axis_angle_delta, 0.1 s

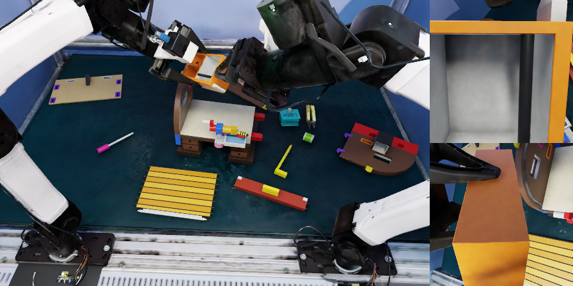R 161 -50 350, 56 58 -59, 12 -76 -63, 57. L 236 13 319, -5 -86 -51, -65 41 -63, 58. Camera -296 -34 686, 67 3 -74, 4 -100 0

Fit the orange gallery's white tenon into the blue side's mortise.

right position: 0.9 1.8 -0.7; rotation: 0.48 -0.43 0.77 1.5; gripper: 5.8
left gripper: 1.7
